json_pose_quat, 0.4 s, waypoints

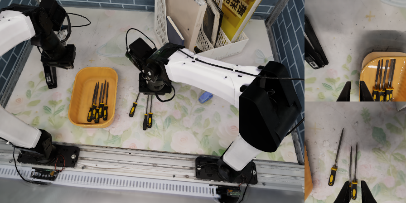R 242 -39 99, 23 9 -97, 9 -99 -7, 19. L 304 279 118, 12 1 -99, 9 -100 0, 17. Camera -96 -63 710, 43 3 -90, 9 -100 0
{"right": {"position": [0.242, -0.039, 0.099], "rotation": [0.042, -0.991, -0.043, -0.116], "gripper": 0.019}, "left": {"position": [0.304, 0.279, 0.118], "rotation": [0.004, -0.997, -0.047, -0.058], "gripper": 0.017}}

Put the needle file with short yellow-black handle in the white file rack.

{"right": {"position": [0.207, -0.022, 0.080], "rotation": [-0.004, -1.000, -0.001, -0.001], "gripper": 0.020}}
